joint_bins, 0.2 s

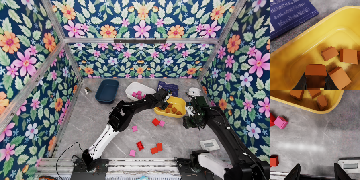R joints 6 59 52 -67 -1 0, 200 -286 143, 25 2 -97, 10 -100 0, 60. L joints -49 141 117 -24 0 -1, 412 -179 56, 43 -50 -75, -76 -65 0, 31. Camera -152 50 875, 65 0 -76, 0 -100 0

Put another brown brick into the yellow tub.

128 128 128 128 128 128 160 128 128 128 128 128 128 0
